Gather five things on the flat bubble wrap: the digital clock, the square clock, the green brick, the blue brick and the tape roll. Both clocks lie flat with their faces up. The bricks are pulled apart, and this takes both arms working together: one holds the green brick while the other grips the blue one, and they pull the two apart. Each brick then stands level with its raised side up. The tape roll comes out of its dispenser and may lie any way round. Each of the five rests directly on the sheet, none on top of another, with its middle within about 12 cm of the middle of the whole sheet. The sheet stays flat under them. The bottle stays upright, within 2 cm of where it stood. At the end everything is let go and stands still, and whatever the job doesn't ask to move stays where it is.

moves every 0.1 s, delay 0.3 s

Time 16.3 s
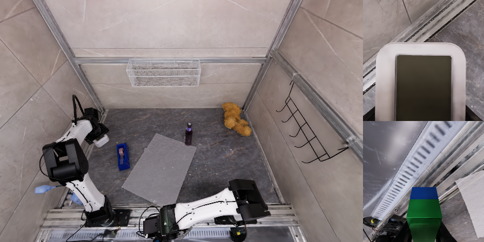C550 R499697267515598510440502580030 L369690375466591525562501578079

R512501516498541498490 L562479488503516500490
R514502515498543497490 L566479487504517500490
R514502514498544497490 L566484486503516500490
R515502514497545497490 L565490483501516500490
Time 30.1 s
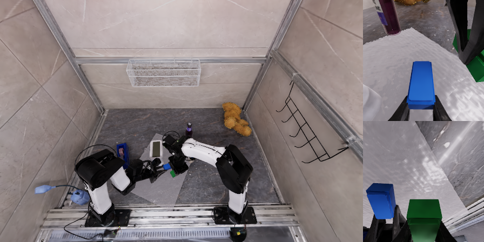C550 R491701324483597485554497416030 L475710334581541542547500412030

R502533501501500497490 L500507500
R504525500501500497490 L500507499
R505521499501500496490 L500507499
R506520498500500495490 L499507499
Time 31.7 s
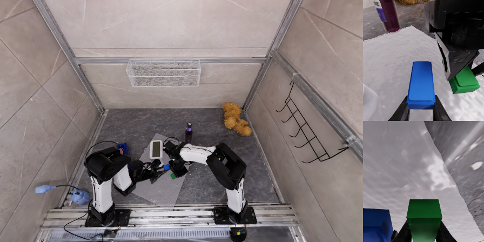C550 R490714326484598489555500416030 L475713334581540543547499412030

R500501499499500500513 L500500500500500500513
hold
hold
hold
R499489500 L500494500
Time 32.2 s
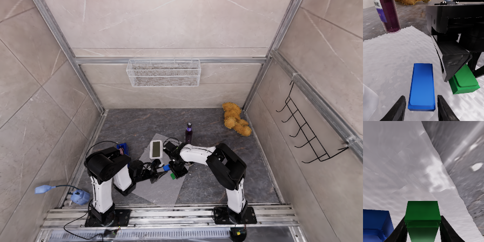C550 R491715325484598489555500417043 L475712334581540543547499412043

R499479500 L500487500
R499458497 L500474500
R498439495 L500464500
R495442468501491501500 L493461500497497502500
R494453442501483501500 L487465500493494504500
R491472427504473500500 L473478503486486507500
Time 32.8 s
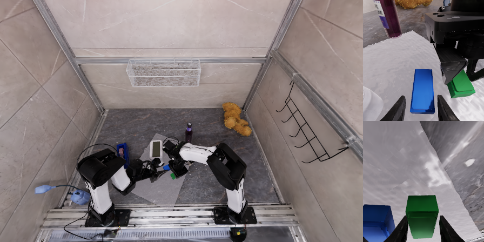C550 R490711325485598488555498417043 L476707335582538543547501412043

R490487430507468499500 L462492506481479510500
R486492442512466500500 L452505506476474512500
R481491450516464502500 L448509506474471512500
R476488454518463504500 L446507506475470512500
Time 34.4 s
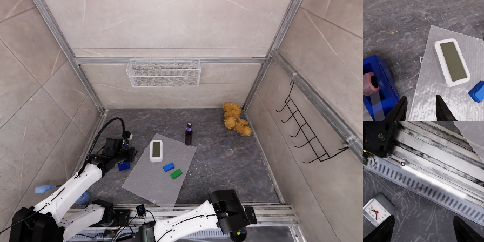C550 R461696253478597512587515547081 L431684348518578560598488487039

R471495465515468506500 L465503496488482507500
R474494472512473506500 L471502495490485506500
R477494477511477506500 L474501495492486506500
R480493484508483505500 L480501494493490505500
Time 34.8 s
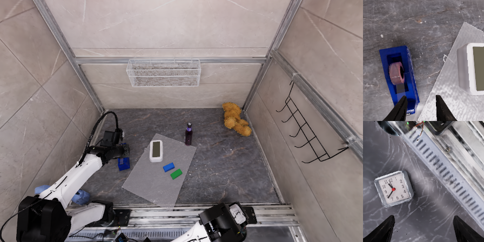C550 R454698237470594515562507578081 L419686349501586550599492510039

R483492488506487505500 L483499494494492505500
R486491493504492505500 L487498495496494504500
R488491496502495505500 L489497495497496504500
R489491497501498505500 L491497494498497503500
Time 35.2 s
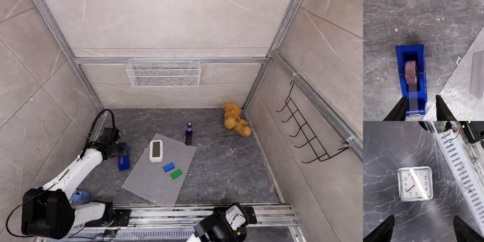C550 R450700230466592516543500590081 L413687350494590544598496522039

R489491498501499504500 L492497494498497503500
R490491498501499504500 L492497495498497503500
R490491498501499504500 L493497495498498503500
R494493499501499503500 L494497495498498503500
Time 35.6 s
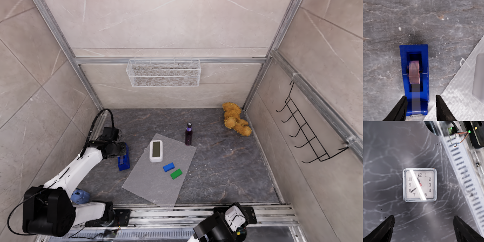C550 R450700229464592517539499592081 L412687350492590543597497524039

R496496499 L496497497
R497498499 L497498498
R498498499 L499499499
R498499499
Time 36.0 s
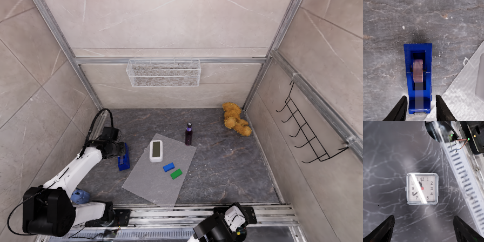C550 R448698228462591517539499592081 L411687349489591541597500526039

hold
hold
hold
hold
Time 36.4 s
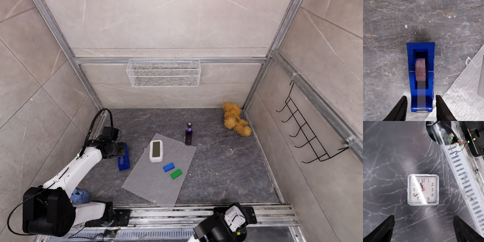C550 R447697228461590517538499592081 L410687348488591540596501526039

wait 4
R494506502 L498505505
R487513504 L495512509
R482525507 L493522514
R480533509 L494533516
R482532511 L497538513
R484528510 L499535511
R488519506 L500526510
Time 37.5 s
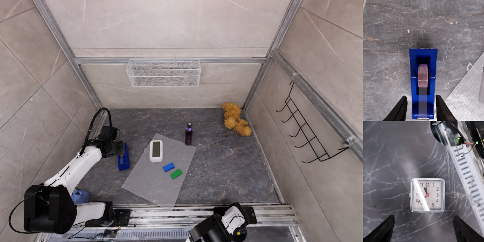C550 R444702228461590517538499593081 L408688351487590542596500529039

R491513504 L501520508
R495509503 L501515504
R498507503 L502513500
R500505503 L502513497
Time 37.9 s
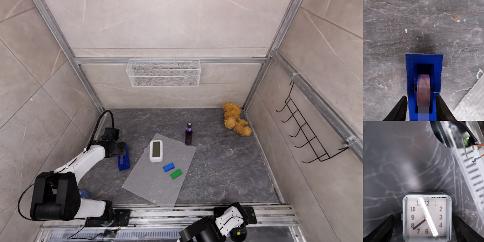C550 R440711230461590518538498592081 L407696355487590541596501529039

R501505504 L502513496497502499500
R501504504 L501513495497502499500
R501505504 L502514495497502499500
R503505502 L501512495497502500500
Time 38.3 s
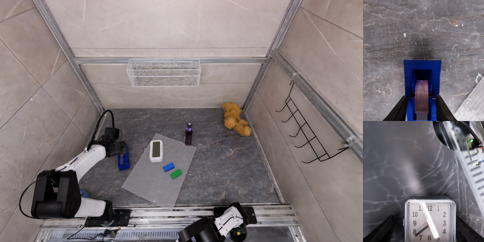C550 R438711230459590518538499593081 L407696357487589543596500529039

R503504500 L501507497
R503504500
R503503500
R503503500
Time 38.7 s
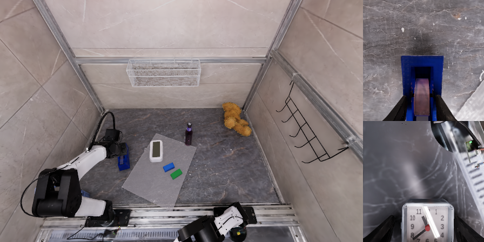C550 R438712231460590517538500592081 L407699355488590541596500528039

R502502500
hold
hold
hold
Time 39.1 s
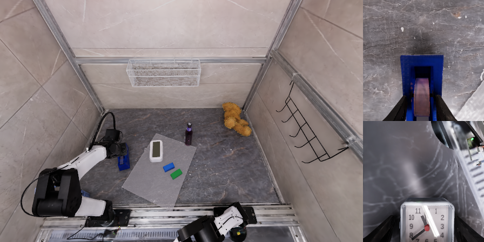C550 R438713231461591517538500592081 L407700355488590541596500527039

hold
R500499500500500500460 L500500500500499500461
R500499500500500500460 L500500500500499500461
R500499500500500500460 L500500500500499500483
R500499500500500500460 L500500499499499500484
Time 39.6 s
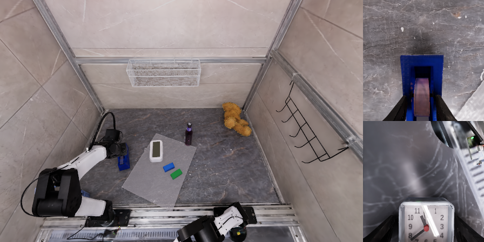C550 R439713231461591517538499592073 L407699355488590541596500527028

R500499500500500500460 L500500499499499500484
R500499500500500500460 L500500499499500500484
R500490500 L500491500
R500482500 L500481499
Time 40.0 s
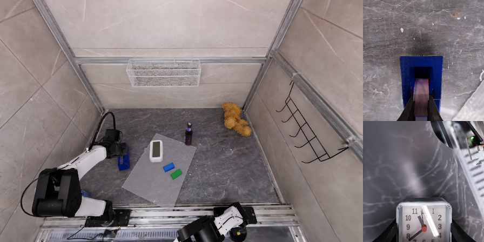C550 R439713231461591517538499592060 L407699355488590541596500527017

R500470502 L501468499
R499458502 L503457498
R498457503 L505458497
R499459505498500503490 L506464495
R499465505498500503490 L505476494
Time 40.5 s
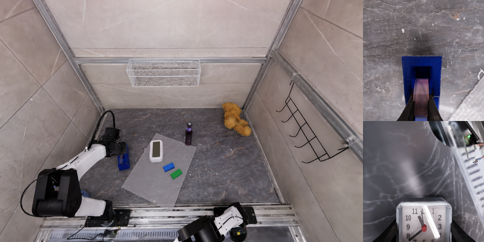C550 R440711232463591518538497592060 L407696356488591540596501527017

R497466504498501504490 L503485494
R496468502498501505490 L500486498
R494468500497501506490 L500485500503499500490
R493468500497500507490 L500484502504499500490
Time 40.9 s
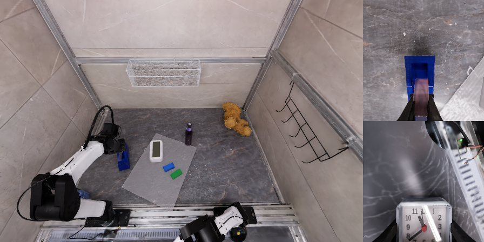C550 R441708232466592518538496593060 L409690355489591539596500526017

R493469499497500507490 L500484503504499500490
R493471500497500506490 L501485503504499501490
R495481500498501504490 L501490503
R497494500 L501497501
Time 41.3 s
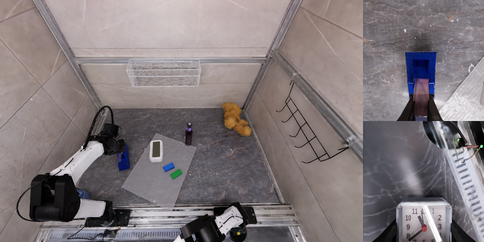C550 R441706233465592518538496593060 L409689354489592538596501527017

R501504501 L499501499
R502507501
R502506500
R502506500
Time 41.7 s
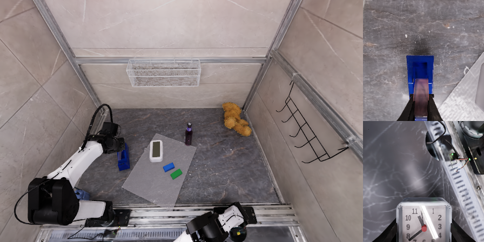C550 R439699233460590516538501592060 L409686355488590541596500528017

R501506500
R501506500
R501506500
R501506500
R501506500
R501505500
R507505508501501499490 L504500498500501500490
R513504516501503499490 L507500496
R526501532501507499490 L514499493500503500490
R531487544499510503490 L518499489500504499490
R534472555498513508490 L524500484499505500490
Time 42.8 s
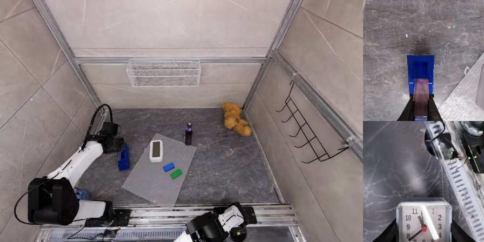C550 R440701233462591517538499592060 L409686355488590541596501527017

R533467559497514510490 L527502480498505500490
R534472561498515510490 L532503477497506500490
R537479561499515508490 L534504475497506500490
R540485562500515507490 L535504473497506501490
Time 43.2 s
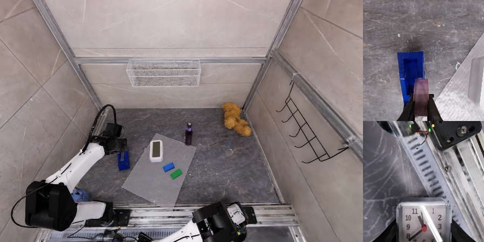C550 R454704249470593522547494588060 L416684353490590544598500522017

R541485562500514506490 L535505472498506501490
R541485563500514506490 L534506472498506501490
R541485563501513506490 L533507473498505501490
R538487564501512505490 L532507474498505501490
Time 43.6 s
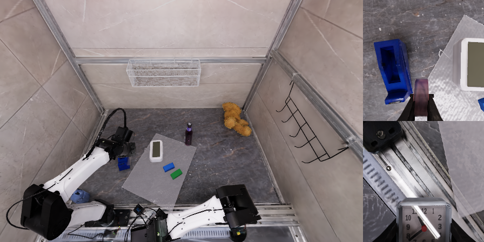C550 R469700270472592526561496579060 L429683347495590544599499512017

R535488565501511504490 L532507475498505502490
R526490569501511503490 L530508476498504502490
R521491571501510503490 L529510478498504502490
R511492573501509502490 L522519483498502502490
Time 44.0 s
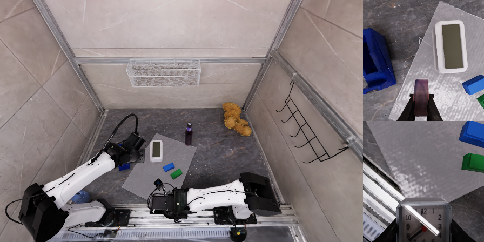C550 R484697293475591532576498565060 L443683339501590544600499501017

R503491574501508503490 L516527488498501503490
R494491550502503503490 L507524494498499503490
R487491526502498504490 L502517497499498503490
R487492505502494503490 L499508501
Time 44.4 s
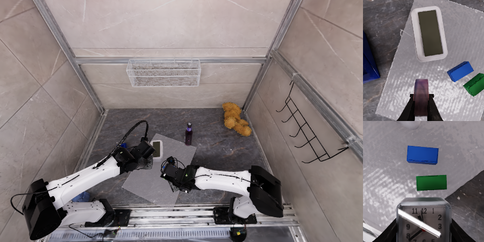C550 R493696317482592535587498549060 L453685333504590544600498493017

R489493500501495503490 L499506500
R489492501502496503490 L498507499
R489492502502497503490 L498507499
R490493502502498503490 L498507499
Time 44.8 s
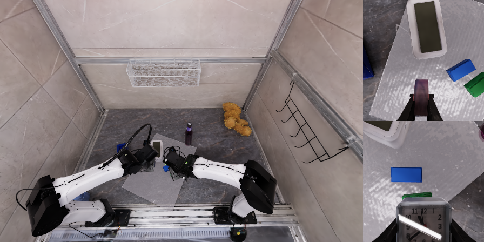C550 R494696327483592536589498546060 L454688332503590543600499494017

R493495502501498503490 L498506499
R497498501 L499504499
hold
hold
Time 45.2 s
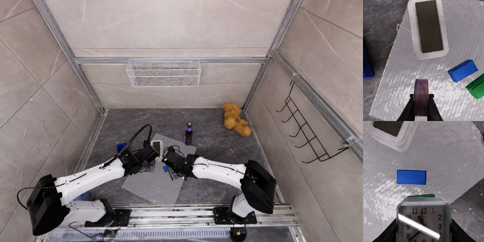C550 R491694327480591537588500548060 L454689332502590543600501495017

hold
hold
R503500510500503500490 L497502500
R504499519500504500490 L495504499
